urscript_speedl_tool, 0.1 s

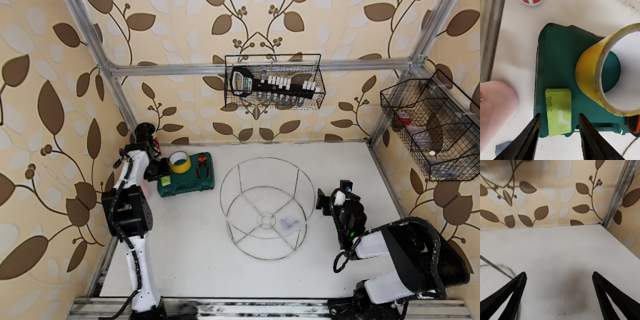R 313 763 496, 4 23 97, 100 4 -5, 93. L -355 792 617, 4 95 32, 96 -13 26, 50. Camera 879, -3 75 66, 100 4 0

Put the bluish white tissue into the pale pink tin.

speedl(in_tool([0.000, 0.000, 0.000, 0.00, 0.00, 0.00]), a=5) # right
rq_move(0) # right
speedl(in_tool([-0.007, 0.101, -0.164, -0.21, 0.04, 0.39]), a=5) # left
rq_move(116) # left
